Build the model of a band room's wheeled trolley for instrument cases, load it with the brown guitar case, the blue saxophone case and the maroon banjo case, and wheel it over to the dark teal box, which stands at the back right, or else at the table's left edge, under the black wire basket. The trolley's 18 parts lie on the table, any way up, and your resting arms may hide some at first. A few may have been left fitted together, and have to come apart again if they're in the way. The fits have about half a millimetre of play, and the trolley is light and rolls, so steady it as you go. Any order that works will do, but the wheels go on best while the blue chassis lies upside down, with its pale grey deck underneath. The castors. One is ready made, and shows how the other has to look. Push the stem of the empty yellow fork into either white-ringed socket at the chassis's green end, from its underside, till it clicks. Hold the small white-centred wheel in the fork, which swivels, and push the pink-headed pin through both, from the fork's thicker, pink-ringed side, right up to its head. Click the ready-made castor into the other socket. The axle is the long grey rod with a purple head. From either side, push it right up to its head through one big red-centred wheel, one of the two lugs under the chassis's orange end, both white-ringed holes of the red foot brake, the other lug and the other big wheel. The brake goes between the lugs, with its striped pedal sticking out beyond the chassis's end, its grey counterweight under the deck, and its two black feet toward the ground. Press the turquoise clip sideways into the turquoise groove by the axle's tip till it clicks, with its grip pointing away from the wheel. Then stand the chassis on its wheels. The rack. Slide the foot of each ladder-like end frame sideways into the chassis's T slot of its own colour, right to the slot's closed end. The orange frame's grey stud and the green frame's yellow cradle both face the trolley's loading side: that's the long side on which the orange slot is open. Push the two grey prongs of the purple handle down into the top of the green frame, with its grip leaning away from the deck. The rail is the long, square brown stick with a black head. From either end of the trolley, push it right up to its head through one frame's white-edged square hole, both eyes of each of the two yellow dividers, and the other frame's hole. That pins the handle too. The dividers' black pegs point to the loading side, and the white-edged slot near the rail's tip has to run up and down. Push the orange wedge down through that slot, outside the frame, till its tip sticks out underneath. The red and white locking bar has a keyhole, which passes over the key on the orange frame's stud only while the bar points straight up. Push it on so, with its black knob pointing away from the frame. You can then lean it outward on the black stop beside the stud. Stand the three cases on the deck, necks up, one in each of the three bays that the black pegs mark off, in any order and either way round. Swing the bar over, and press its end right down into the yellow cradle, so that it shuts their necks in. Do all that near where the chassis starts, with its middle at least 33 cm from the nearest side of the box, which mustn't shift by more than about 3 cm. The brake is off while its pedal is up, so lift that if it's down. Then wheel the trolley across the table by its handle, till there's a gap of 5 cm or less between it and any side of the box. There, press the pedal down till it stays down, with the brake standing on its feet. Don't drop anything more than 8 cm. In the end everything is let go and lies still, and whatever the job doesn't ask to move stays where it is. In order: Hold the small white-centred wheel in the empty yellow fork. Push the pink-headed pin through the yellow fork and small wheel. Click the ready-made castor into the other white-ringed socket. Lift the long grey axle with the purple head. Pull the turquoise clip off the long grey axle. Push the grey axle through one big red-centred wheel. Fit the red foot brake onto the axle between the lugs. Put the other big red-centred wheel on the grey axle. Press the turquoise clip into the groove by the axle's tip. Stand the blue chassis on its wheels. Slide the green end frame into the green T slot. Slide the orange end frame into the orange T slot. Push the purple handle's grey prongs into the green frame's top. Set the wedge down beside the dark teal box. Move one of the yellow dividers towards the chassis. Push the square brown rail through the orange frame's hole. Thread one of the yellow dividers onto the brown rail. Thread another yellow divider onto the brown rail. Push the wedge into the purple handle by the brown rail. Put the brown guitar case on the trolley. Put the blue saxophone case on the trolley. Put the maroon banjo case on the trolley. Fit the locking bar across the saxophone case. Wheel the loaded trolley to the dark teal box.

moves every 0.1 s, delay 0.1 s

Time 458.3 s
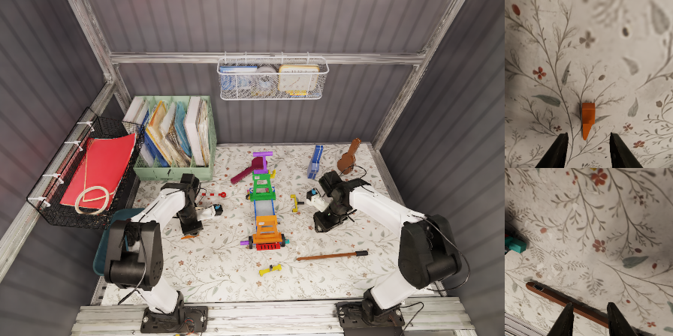C551 R559708341484599497583515554030 L442712344499600499536500407038

R507501479505468497500
R507501480505468497500
R507501480505469496500
R508502479504468496500
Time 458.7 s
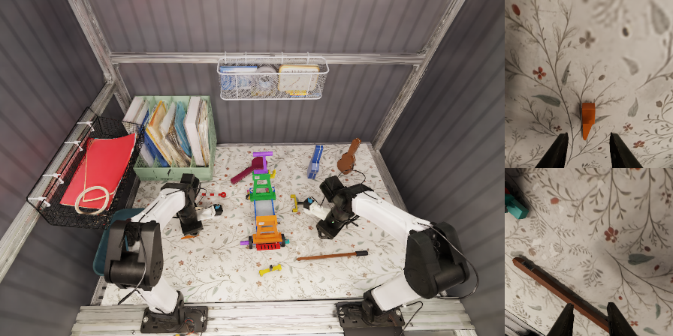C551 R561709337488599497565510575030 L442712344499600499536500407038

R508502480504468496500
R509502480503468497500
R509503480503468496500
R508503479503468496500
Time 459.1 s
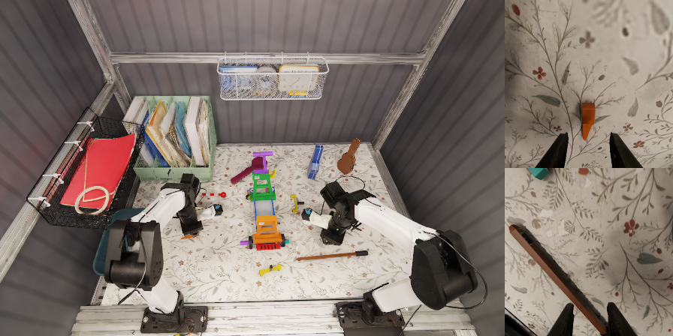C551 R564709332493600499542504591030 L442712344499600499536500407038

R508503479502468496500
R506502485501477497500
R507503486501478498500
R507504486500479498500
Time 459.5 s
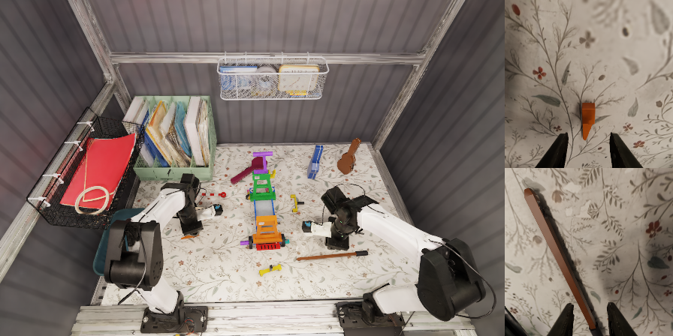C551 R565710329496600500521501598030 L442712344499600499536500407038

R507504484500479498500
R505503486501481498500
R505503485500483498500
R504503485500485498500
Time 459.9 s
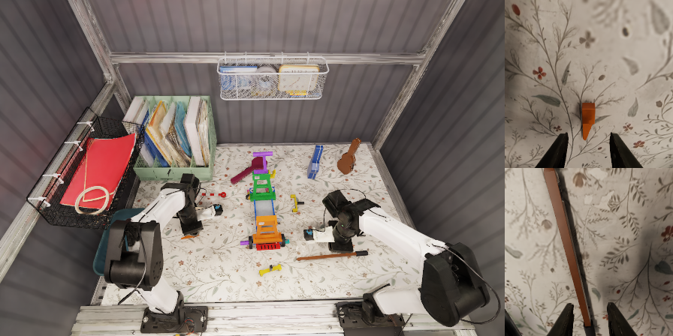C551 R567710326498600500503500600030 L442712344499600499536500407038

R504503487500488499500
R503503488499491499500
R502502491499494499500
R501502492499495500500
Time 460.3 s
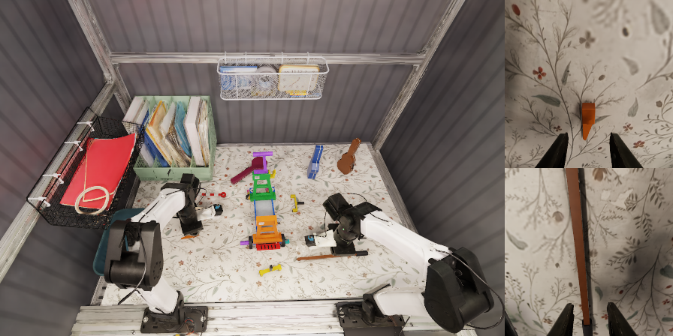C551 R568711325499600501496499600030 L442712344499600499536500407038

R501502492499496500500
R501502492499497500500
R500501493
R500500495
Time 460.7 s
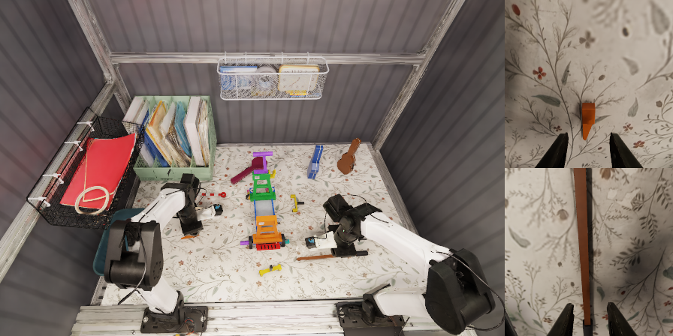C551 R568711324500600500494500600030 L442712344499600499536500407038

R500500497
R500501498
hold
hold
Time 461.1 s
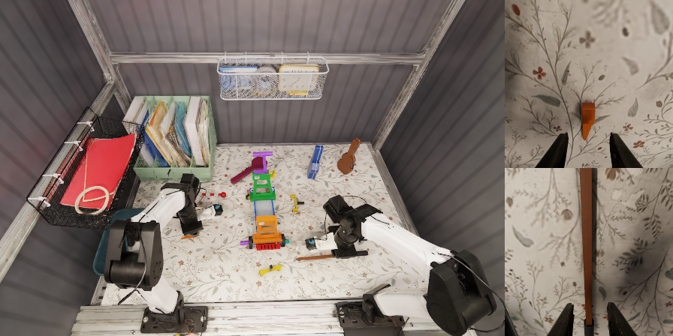C551 R568711323500600500493500600030 L442712344499600499536500407038

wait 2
R498506505505501500500
R496512511511501499500
R495517510511501499500
R496516511511501500500
R496513511509502501500
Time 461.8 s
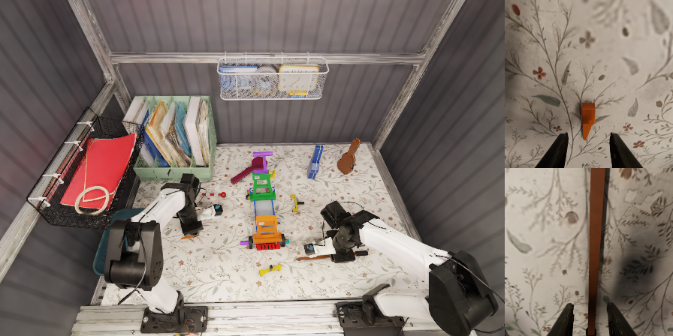C551 R567716321501600504490496599030 L442712344499600499536500407038

R497508510507502501500
R497506510506502501500
R498505509504502500500
R500507506503502500500
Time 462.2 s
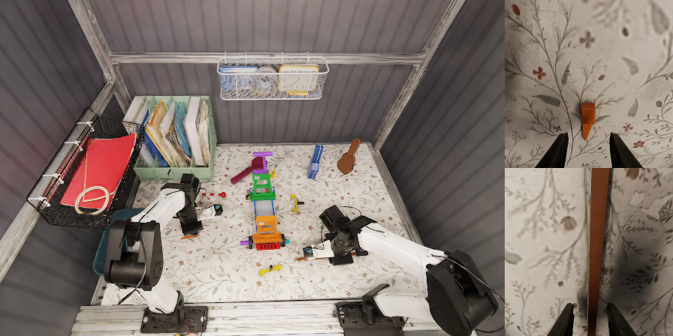C551 R567719321500600506489494599030 L442712344499600499536500407038

R501508505502503499500
R502510504501503499500
R502509504
R501506505
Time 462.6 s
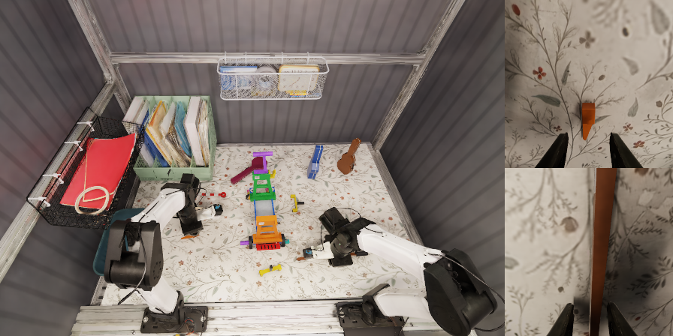C551 R567722321501600506489494599030 L442712344499600499536500407038

R501503506502502499500
R500502507502502499500
R500502507502502499500
R500501506502502500500
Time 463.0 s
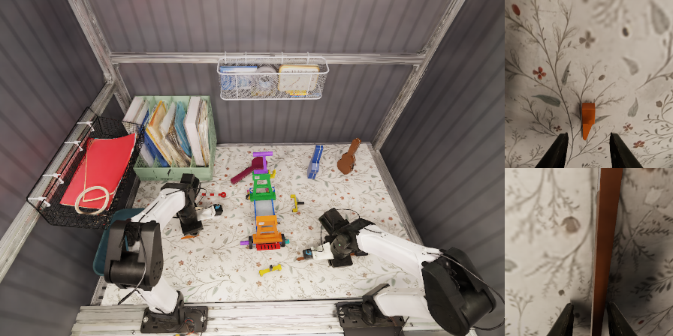C551 R567722321501600506489495599030 L442712344499600499536500407038

R500501506502502500500
R500500506
R500500504
R500500503
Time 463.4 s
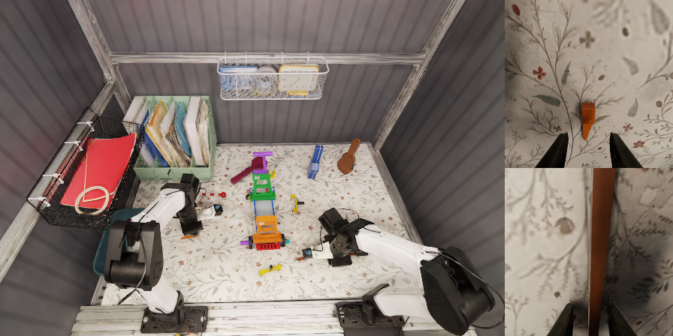C551 R567723322502600507490494599030 L442712344499600499536500407038

R500499502
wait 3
R500499501
R501499502
R501499502
R501499502
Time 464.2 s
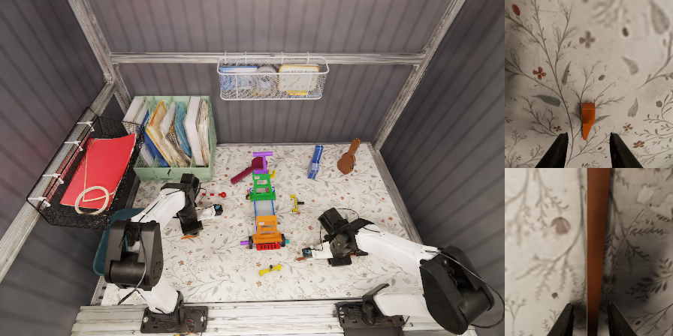C551 R568723322502600507491493599030 L442712344499600499536500407038

R500499502
R500499502
R500499502
R500499502
R499499501500500500471
R499499501500500500471
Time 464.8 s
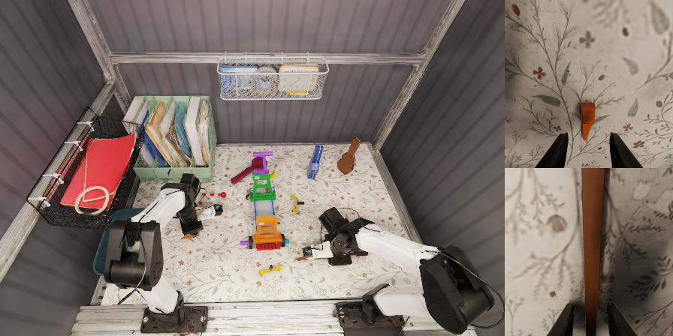C551 R568722322501600507492493599012 L442712344499600499536500407038

R500499500500500500488
R500500500500500500491
R500500499500499500491
R500500499500499500491
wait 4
R500491496498501500491 L509495498502494497500
R501483493497502500491 L518489497504488494500
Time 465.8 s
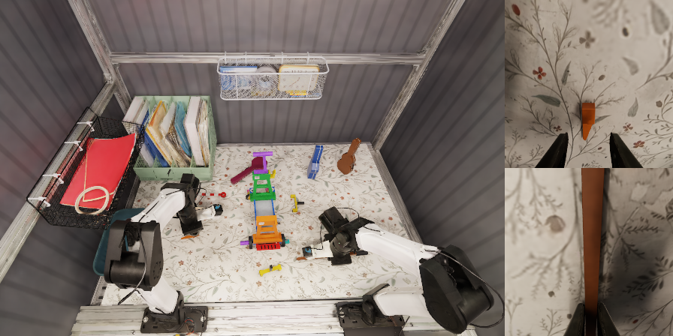C551 R568722322502600507491493599010 L443712344499600500537500407038

R496476497499505503491 L528480494507486490500
R492474501501508506491 L535474491509486488500
R491480500500509507491 L530478491507488489500
R487485501500512509491 L530479489506488488500
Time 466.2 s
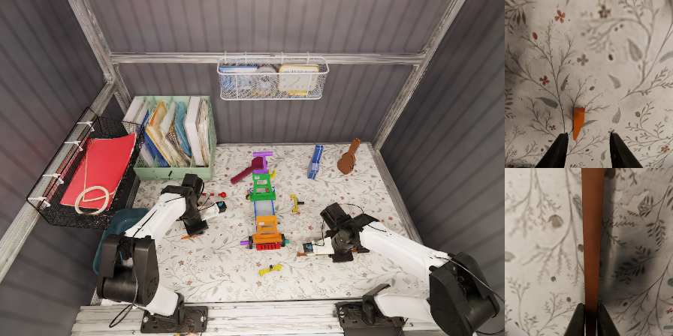C551 R567716324500600509494491599010 L450705342506599509545505411038

R483487502500514511491 L530480487504487487500
R483488503501513511491 L527483487503489488500
R481487504501514513491 L528480485504489487500
R479487504501514514491 L529479482503489485500
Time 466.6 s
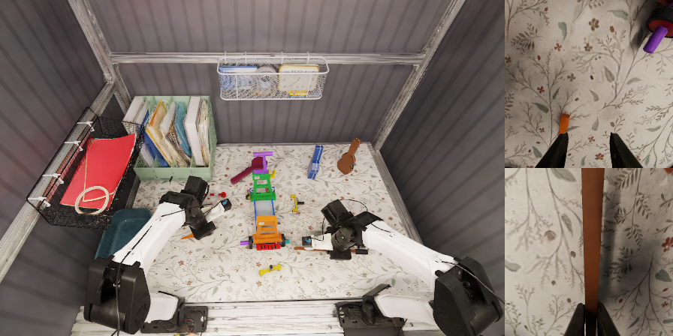C551 R564712325493599511507490599010 L459697338517597518554506416038

R480489504501512513491 L525483483502490487500
R478488506501513514491 L526480482502490485500
R477486507502513515492 L526480480501490484500
R478487507502511514492 L523484482500492486500
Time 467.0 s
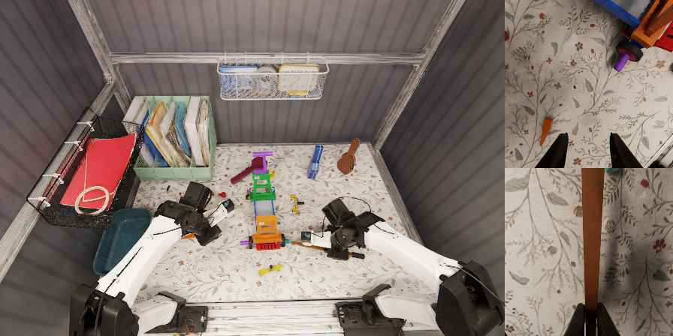C551 R560710325486598511519492598010 L467691331528593524561502420038

R477484508502512515491 L524480483501491483500
R475483508501513516492 L526478483502490481500
R478485508501511514491 L521484488501491484500
R477483508501512515492 L527482495504491482500
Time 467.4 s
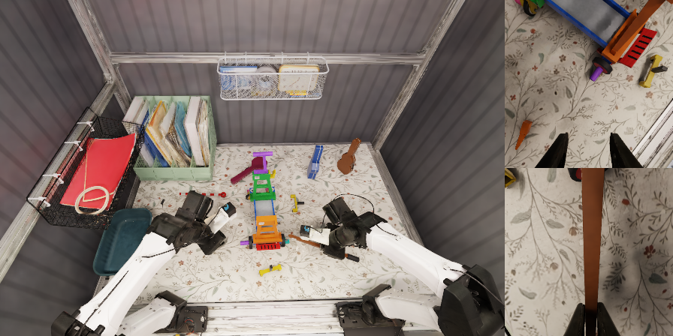C551 R556708326477596514530493595010 L473684323541587528565494424038

R475481508500513517492 L532482502505489480500
R471477508500515520492 L542483505506489476500
R469473509499516522492 L547480510507487473500
R468471508498516523492 L550483513505487473500
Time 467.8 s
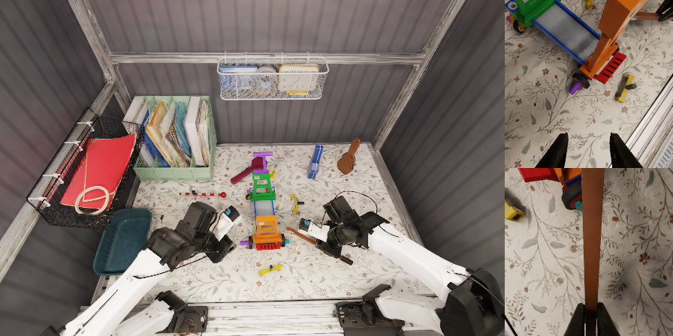C551 R551704327468593516542499591010 L483682320553578533568484428038

R467469508497517524492 L552486513504487473500
R473475506498512520492 L537486515504489479500
R473473505497512520492 L535485512502489478500
R472470505497512522491 L537482509501489477500
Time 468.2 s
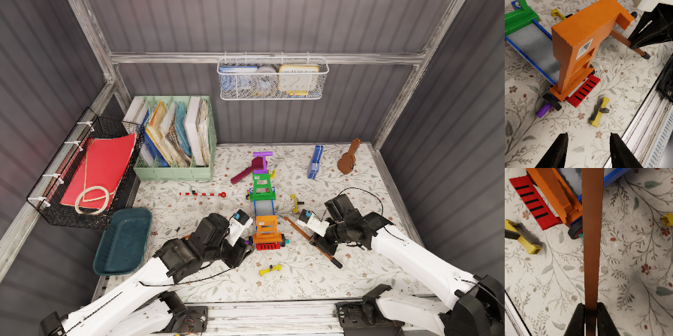C551 R546699328456588518553509584010 L494682318565568536568470433038

R470464505495513524492 L541484500499492475500
R468461505495513526492 L542483495498493474500
R468459504494512526492 L538481496497492473500
R469458502493511526492 L536478494496492473500
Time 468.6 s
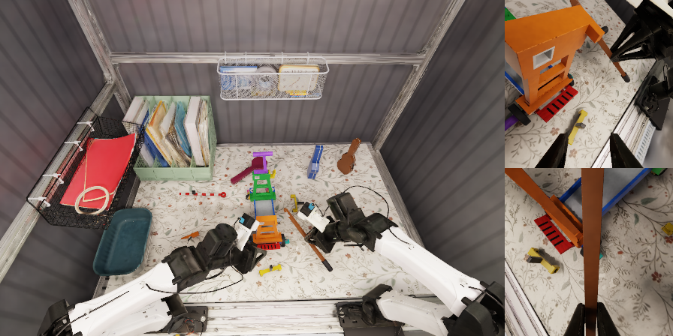C551 R540692328444580520561524575010 L505682313575557534563455437038

R470456500491511526492 L533476493494492472500
R470454499490510527492 L531475491493493472500
R471452497489509527492 L527475489492494472500
R472450495488508528492 L525474487491495472500
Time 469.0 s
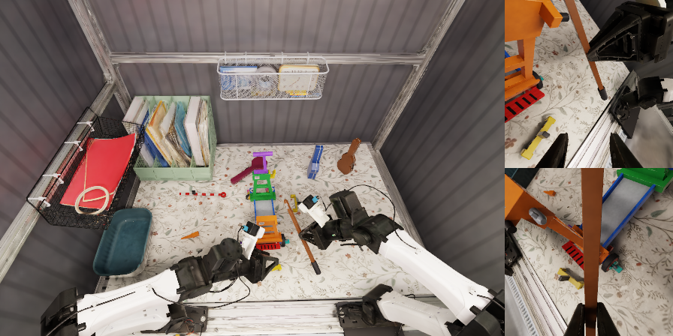C551 R534683327431570519563544565010 L513681306584544531553437443038

R478459497492505522492 L518475494494495478500
R480460496493503520492 L515474495494495479500
R482462496493502519492 L513475495494495481500
R482462495493502518492 L512479492493497482500
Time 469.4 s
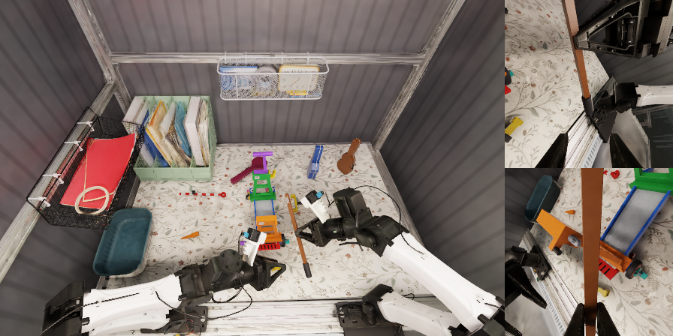C551 R530677325423562517559558556010 L517679302590534529544426449038

R485466497496501516492 L509482496495497485500
R487468497498500514492 L507485498496497488500
R489471498500499512492 L506489498498498490500
R489472499501499511492 L506491496498499492500
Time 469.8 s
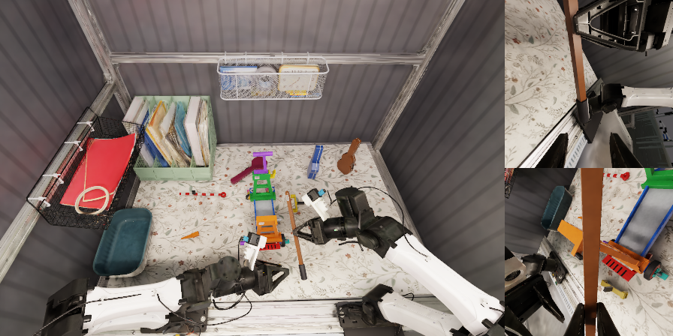C551 R528672324418556515555568549010 L519677298592528526537419454038

R490472499502499511492 L505493496499499493500
R490473499502499510492 L505492496499499493500
R491473498502499510492 L505492496499499493500
R491473498502498510492 L505493497499499493500
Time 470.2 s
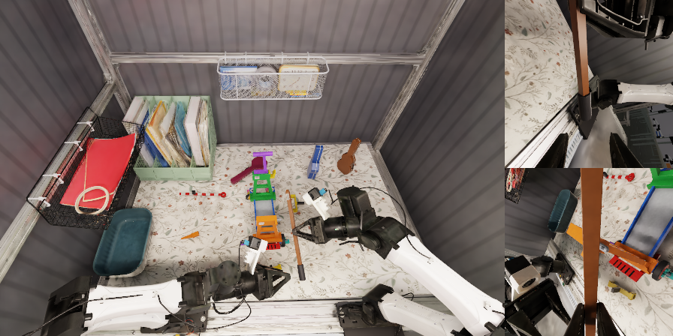C551 R527669323416552514552571546010 L519678294594526523534417456038

R491476499503498509492 L504492500499498493500
R492478500504498508492 L503491503500497494500
R493480501504498507492 L503490504501497494500
R493481501505498507492 L504489504501497494500
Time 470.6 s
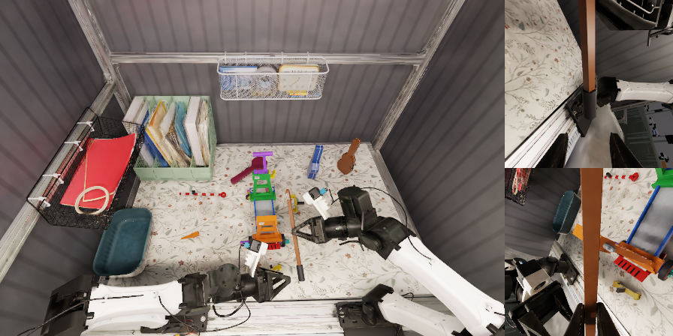C551 R527668322415551514551573545010 L519678293594526522533416457038

R493481501505498507492 L504489504501497495500
R493481501505498507492 L503490504501498495500
R494483501504498506492 L503491504501498496500
R496488501503499504492 L502492503501499496500
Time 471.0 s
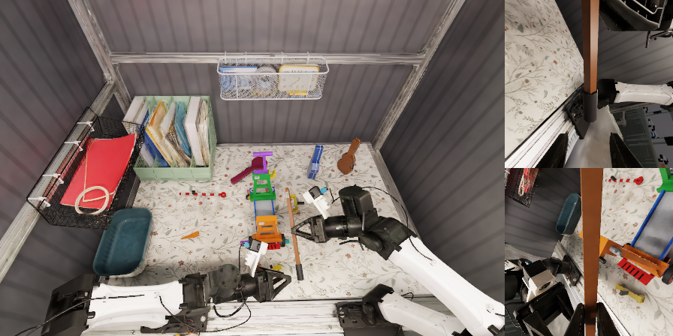C551 R525665322413547514547574548010 L520677294594523524532416457038

R498494501 L501494502
L500497501
hold
hold
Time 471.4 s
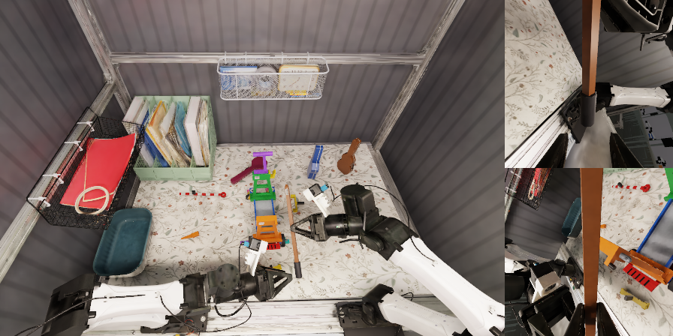C551 R525663323412545514545574549010 L520676294595521524530415456038

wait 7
L505500502501499501500
L510499504
L516499506
L520492507
L517484507502499497500
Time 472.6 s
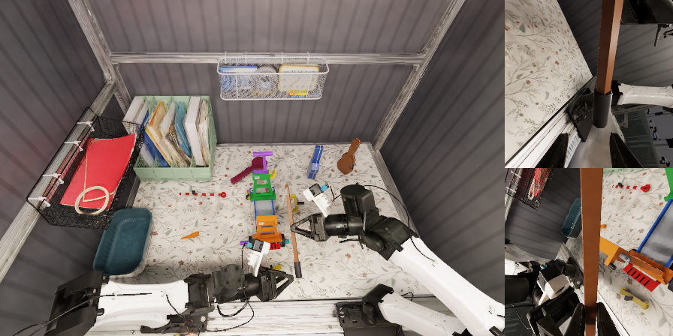C551 R525663323412545514545574549010 L522680295593526524534416458038

L516480507503499495500
L515483507503499495500
L516487506502499496500
L515489505502499497500
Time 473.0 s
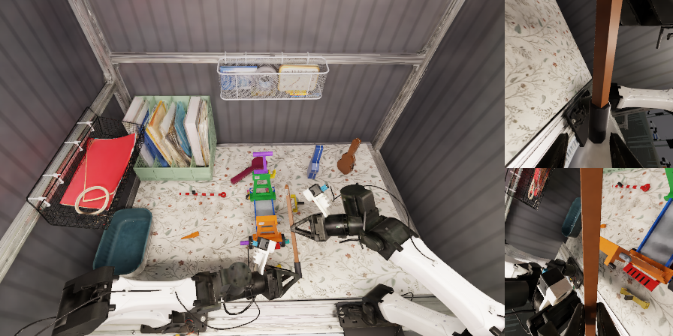C551 R525663323412545514546574549010 L526680296593526524534416458038

L514488505502499497500
L513488506502499497500
L513490506502499498500
L511490505502499498500
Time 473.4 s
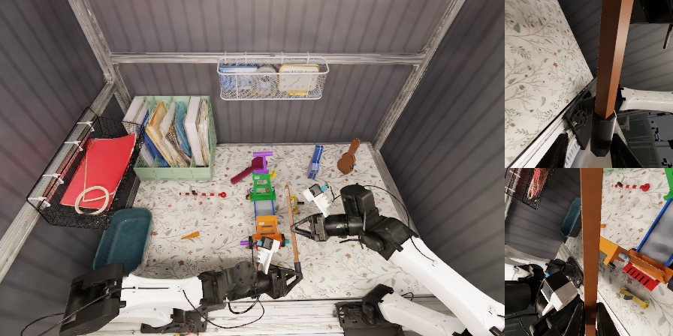C551 R525663323412545514546574549009 L529681296593527524535417458038

L509488504502500497500
L507488504502499497500
L506488503502500497500
L506488503502500497500
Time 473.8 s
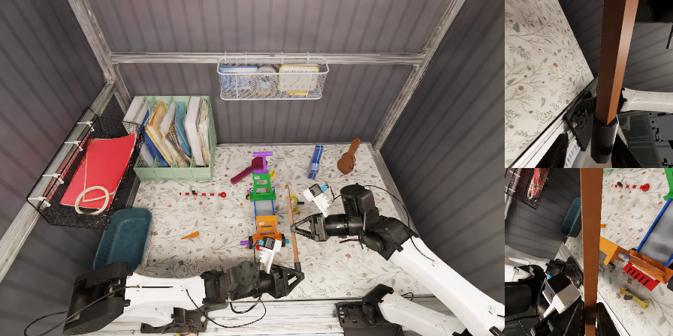C551 R525663323412545514546574549009 L529681297593527524535417458038

L506488503502500497500
L505489503502500497500
L503493502
L501498501
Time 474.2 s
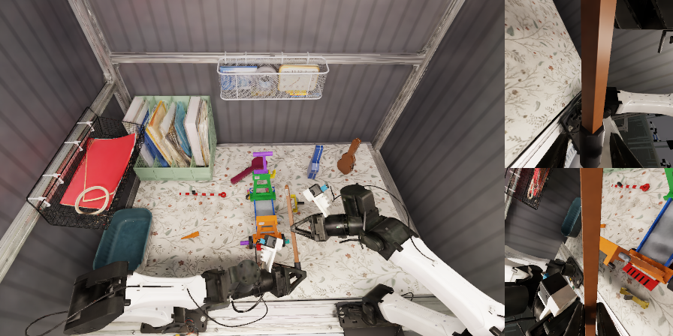C551 R525663323412545514546574549009 L531678297594524525533416457038

hold
hold
hold
L500500500500500500463
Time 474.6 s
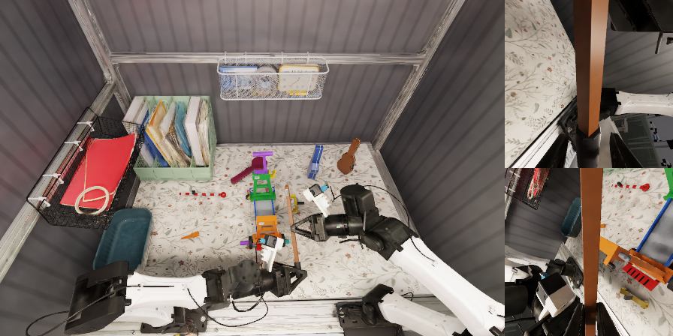C551 R525663323412545514546574549009 L531678297594524525533416456038

L500500500500500500463
L500500500500500500484
L500500500500500500485
L500500500500500500485
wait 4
R500501500500500500523
R500501500500500500523
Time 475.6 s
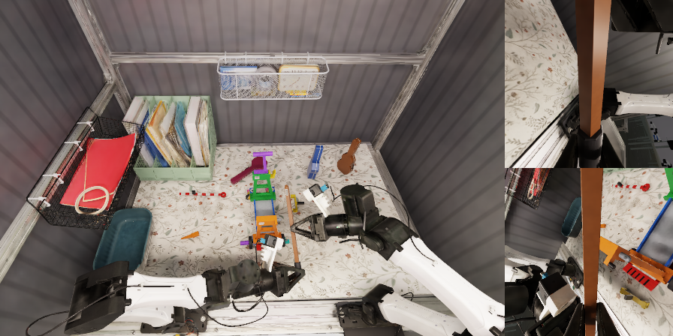C551 R525663323412545514546574549014 L531678297594524525533416456017

R500501500500500500518
hold
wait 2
R508500493498498499500
R515500488497496498500
